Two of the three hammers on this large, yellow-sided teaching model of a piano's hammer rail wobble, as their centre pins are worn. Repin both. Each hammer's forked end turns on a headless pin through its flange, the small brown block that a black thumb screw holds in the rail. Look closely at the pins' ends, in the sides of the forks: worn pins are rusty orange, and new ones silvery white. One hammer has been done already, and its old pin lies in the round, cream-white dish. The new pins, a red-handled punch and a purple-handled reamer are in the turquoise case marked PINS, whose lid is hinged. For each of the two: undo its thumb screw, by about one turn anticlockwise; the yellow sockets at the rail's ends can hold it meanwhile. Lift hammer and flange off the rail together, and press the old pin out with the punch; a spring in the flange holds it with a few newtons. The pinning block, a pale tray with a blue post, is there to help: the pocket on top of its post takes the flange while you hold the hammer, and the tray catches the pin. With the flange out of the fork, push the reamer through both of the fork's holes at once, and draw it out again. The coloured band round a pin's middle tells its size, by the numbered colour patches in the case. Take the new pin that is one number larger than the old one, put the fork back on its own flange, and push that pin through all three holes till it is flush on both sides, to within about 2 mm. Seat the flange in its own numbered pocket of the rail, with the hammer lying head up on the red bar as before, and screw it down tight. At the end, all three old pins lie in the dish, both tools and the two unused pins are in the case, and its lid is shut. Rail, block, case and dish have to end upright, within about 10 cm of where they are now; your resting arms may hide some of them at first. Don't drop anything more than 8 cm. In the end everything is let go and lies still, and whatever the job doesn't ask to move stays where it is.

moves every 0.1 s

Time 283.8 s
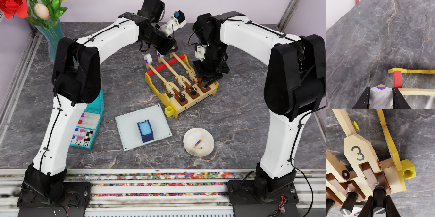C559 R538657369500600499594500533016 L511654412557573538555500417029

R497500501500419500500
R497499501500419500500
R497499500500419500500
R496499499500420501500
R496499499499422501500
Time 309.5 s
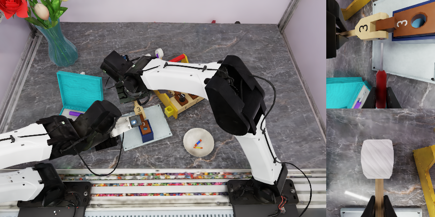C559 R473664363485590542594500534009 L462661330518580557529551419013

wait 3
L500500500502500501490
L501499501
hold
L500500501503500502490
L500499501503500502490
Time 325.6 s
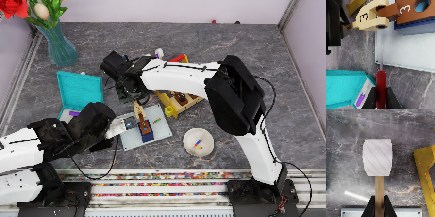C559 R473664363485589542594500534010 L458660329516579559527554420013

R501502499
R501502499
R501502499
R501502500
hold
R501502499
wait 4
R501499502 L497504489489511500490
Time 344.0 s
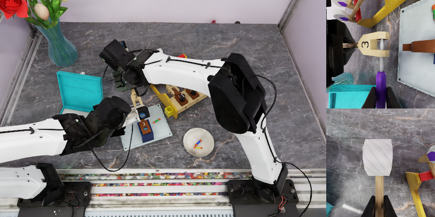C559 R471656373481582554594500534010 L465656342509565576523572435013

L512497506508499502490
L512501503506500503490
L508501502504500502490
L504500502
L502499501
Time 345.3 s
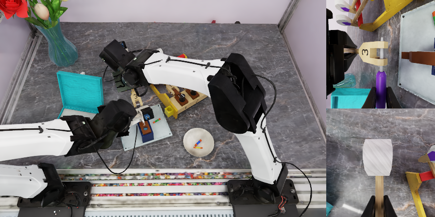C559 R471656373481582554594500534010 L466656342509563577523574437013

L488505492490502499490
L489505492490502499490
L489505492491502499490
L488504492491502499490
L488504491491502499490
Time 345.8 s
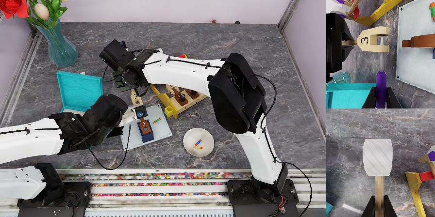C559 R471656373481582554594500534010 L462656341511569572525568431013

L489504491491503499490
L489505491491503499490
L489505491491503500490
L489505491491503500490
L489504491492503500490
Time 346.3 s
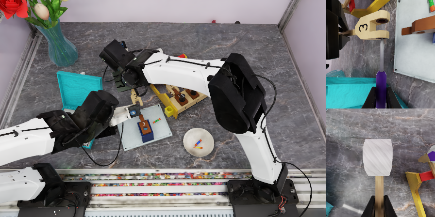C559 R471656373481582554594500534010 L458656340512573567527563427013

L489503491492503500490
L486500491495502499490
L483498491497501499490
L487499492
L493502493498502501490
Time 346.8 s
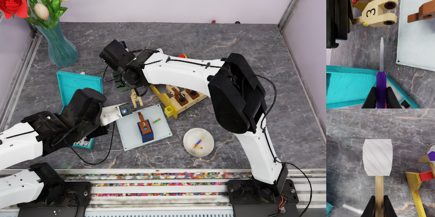C559 R471656373481582554594500534010 L453654339513573567529562427013

L497505494497503502490
L498506495496502501490
L498505495497502501490
L498504495497502501490
L498503496497501501490
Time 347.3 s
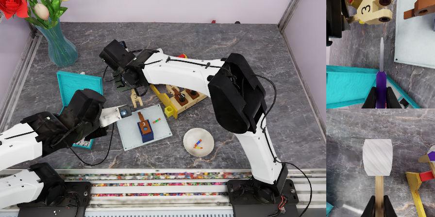C559 R471656373480582554594500534010 L453656338512575565527561425013

L499502498
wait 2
L501498501
L500498501
L501498501
L501498501
L501498501
L501498501
L501498501
L501504493491510498490
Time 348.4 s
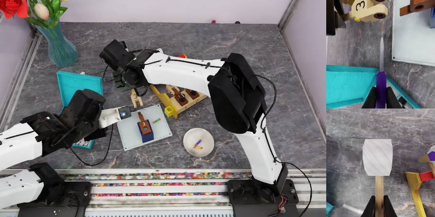C559 R471656373480582554594500534010 L452657337513577563526559423013

L501511485481521497490
L484508487470529495490
L473503489464535493490
L458500500463536492490
L454504503463539491490
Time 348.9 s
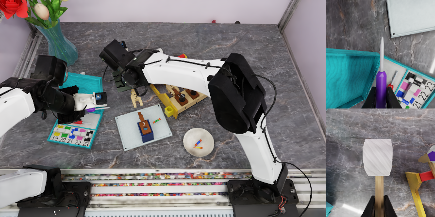C559 R471656373480582554594500534010 L435657343523593528513525404013

L460516505470536491490
L467522507478532492490
L485524497486523493490
L496523492490515494490
L504513487494509494490
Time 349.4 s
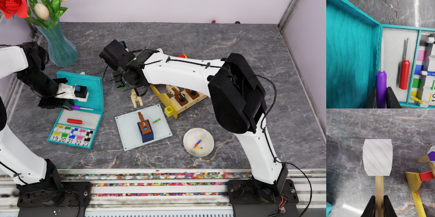C559 R471656373480582554594500534010 L422666350530595500488504401013

L506506488495505495490
L506503489496503495490
L507503489495502495490
L507503489495501495490
L506503489495501495490
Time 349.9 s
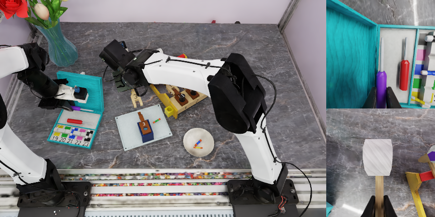C559 R471656373481582554594500534010 L422667350531595499485504401013

L506503489495501496490
L505503490495500497490
L504502491496500498490
L502502494
L501501496
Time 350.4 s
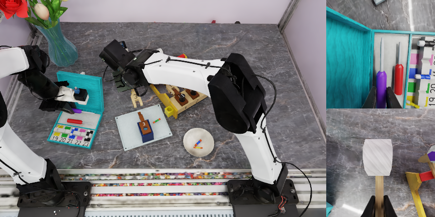C559 R471656373481582554594500534010 L423667347534594495485501401013

hold
hold
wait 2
R501499502501502501491 L499506503502500501490
R502499503503504501491 L499512505
R504499503504506501491 L499515505
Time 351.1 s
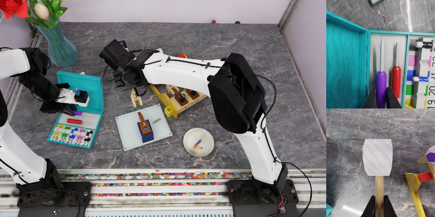C559 R471656374481581556595500532010 L423669346535594494485499401013

R506500503504507501491 L498513506503500501490
R509502503505509501491 L498510506503500501490
R511503502505510501491 L498507506
R512502502506511502491 L498505506
R511500501506511502491 L499503505
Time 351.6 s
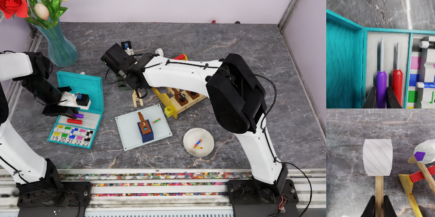C559 R474658376487577562598499521010 L424673346535594493485499401013

R510498500507510503491 L498501506
R508495499507510503491 L498501506
R507495497506508503491 L498501506
R506493497505507503491 L498500506
R505496495502505503491 L498500505
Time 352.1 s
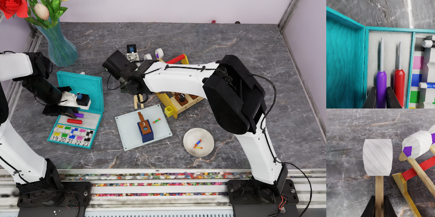C559 R477660377493574567599499511010 L423673346534594495485500401013

R505498492500503502491 L499500504
R504498492 L499500502
R504498492499500501491
R503495493
R501493494
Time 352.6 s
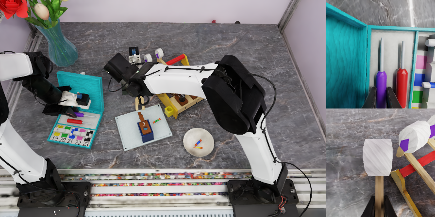C559 R478662376495574567600499509010 L423673347534594496485501401013

R501492495
R501492495
R501492495
R500493495
R499496496
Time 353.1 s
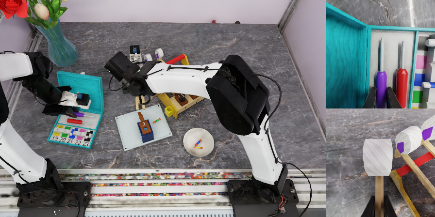C559 R479659375493574567600500509010 L423673347534594496485501401013

R499501497
R499504497
R499504498
R499503499
R499503499
R500503500
R500503500
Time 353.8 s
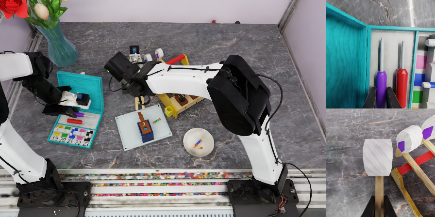C559 R478659375493574567600501510010 L423673347534594496485501401013

R500502500
R500502500
R500502500
R500502500
R500502500
R500502500
R500502500
R501502500 L500500500499500500514
R500502500 L500500500499500500508
L500500500499500500506
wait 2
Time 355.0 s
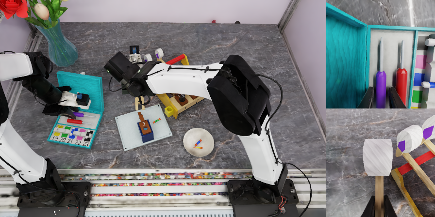C559 R478659375493574567600501510010 L423673347534594495485501401021

hold
hold
L501491499499499500500
L501483496497499500500
L500476497499491502500
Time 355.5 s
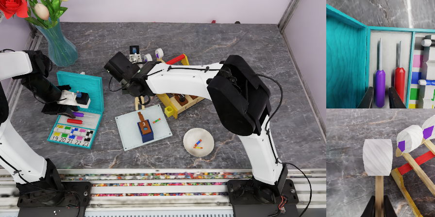C559 R478659375493574567600501510010 L423671347534594494485499401021

L499472499502483503500
L498476495505469504500
L498483490506457504500
L499494482505449503500
L498497483505445502500
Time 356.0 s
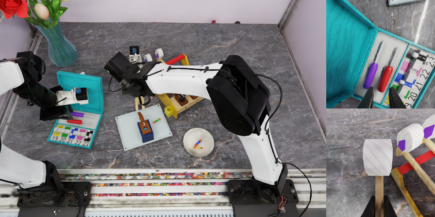C559 R478660375493574567600501510010 L423665340528595509525502403021

L497498486506444500500
L497497487507443498500
L498498486509444495500
L499499485510444492500
L499500487511449491500
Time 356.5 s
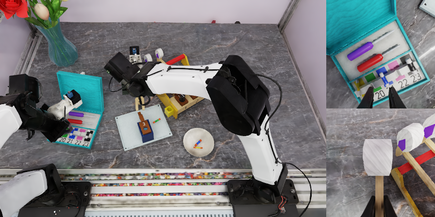C559 R478660375493574567600500510010 L423665329517594530580505440021

L499501490511453490500
L498502496511462491500
L498502500510470492500
L499506503509479494500
L500510503507485495500
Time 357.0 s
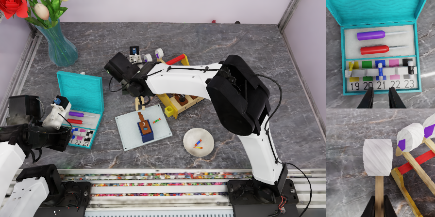C559 R478660375493574567600501510010 L423666324511589544596501474021

L500507506507490497500
L499500510507494499500
L499496513508497500500
L498495513508498501500
L499495512507499501500
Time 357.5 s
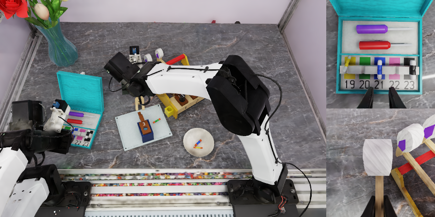C559 R478660375493574567600501510010 L424669323510589544598498481021

L499496512507499501500
L499496510506499501500
L499497508505499501500
L499498505503500501500
L499499503
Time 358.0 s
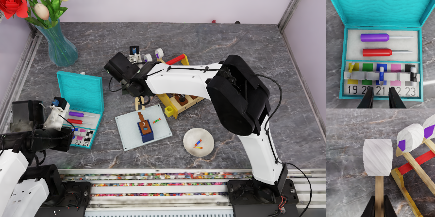C559 R478660375493574567600501510010 L423667326509586549598500482021

hold
hold
hold
hold
L500502501500501500500
L500503503
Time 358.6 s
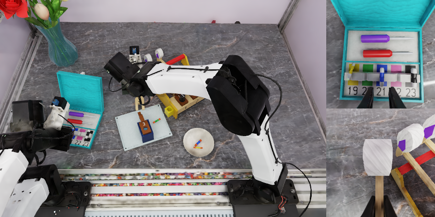C559 R478660375493574567600501510010 L423668326509586549598500482021

L500506504
L500508504
L500509503
L499508502
L500507501
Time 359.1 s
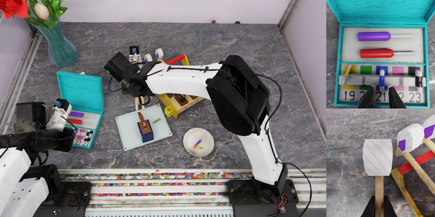C559 R478660375493574567600501510010 L423671326509587549598500481021

L500507500500500500500
L500504500
hold
hold
hold
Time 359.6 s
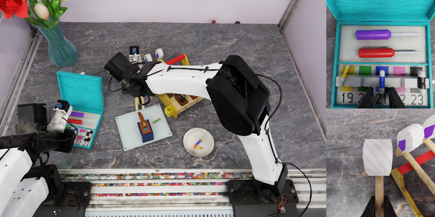C559 R478660375493574567600501510010 L423673326509587548598500481021

hold
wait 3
L500500500500500500479
L500500500500500500479
L500500500500500500494
L500500500500500500495
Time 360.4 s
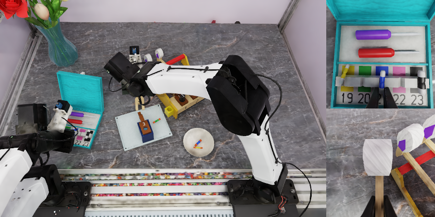C559 R478660375493574567600501510010 L423673326509587548598500481005

L500500500500500500495
L500500500500500500495
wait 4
L500496496498500500495
L500493491496500500495
L501478495498502502495
L503463500501505504495
L515462510508515509495
L527470514514525514495
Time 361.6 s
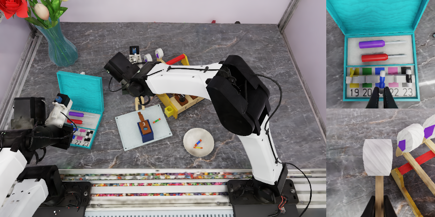C559 R478660375493574567600501510010 L427664327510585551596506472005

L536483511514530516495
L536486512516530517495
L537487514518529517495
L538488514519529517495
L540488514520529517495
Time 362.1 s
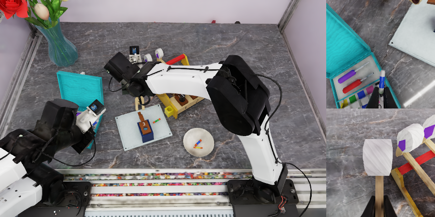C559 R478660375493574567600501510010 L445661329521578559569530435005

L541487514521528517495
L542488514521527515495
L542488514520525514495
L536491514516518510495
L532492513512513507495
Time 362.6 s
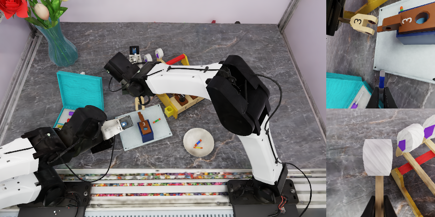C559 R478660375493574567600501510010 L459661330528573562536551422005

L525494512508508504496
L520496511505505503496
L516489511505502500496
L513486511505501498496
L510484509505500496496
